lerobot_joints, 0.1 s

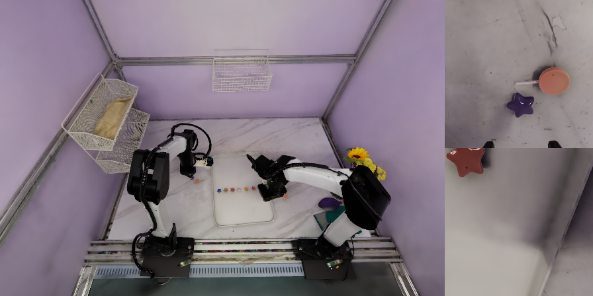R joints 44 94 60 -56 0 26, 193 -108 59, -1 -1 -100, 32 -95 0, 35. L joints -9 105 71 -57 0 73, 319 252 54, -1 1 -100, -99 -13 1, 31. Camera -154 78 861, 61 2 -79, 2 -100 -1
{"right_j1.pos": 43.5, "right_j2.pos": 94.3, "right_j3.pos": 60.2, "right_j4.pos": -56.2, "right_j5.pos": -0.1, "right_j6.pos": 26.0, "right_grip.pos": 38, "left_j1.pos": -8.8, "left_j2.pos": 105.0, "left_j3.pos": 71.1, "left_j4.pos": -56.7, "left_j5.pos": -0.3, "left_j6.pos": 73.0, "left_grip.pos": 33}

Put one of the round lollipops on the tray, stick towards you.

{"right_j1.pos": 46.1, "right_j2.pos": 96.2, "right_j3.pos": 62.8, "right_j4.pos": -56.3, "right_j5.pos": 0.0, "right_j6.pos": 13.1, "right_grip.pos": 34, "left_j1.pos": -8.8, "left_j2.pos": 105.0, "left_j3.pos": 71.1, "left_j4.pos": -56.7, "left_j5.pos": -0.2, "left_j6.pos": 73.0, "left_grip.pos": 33}
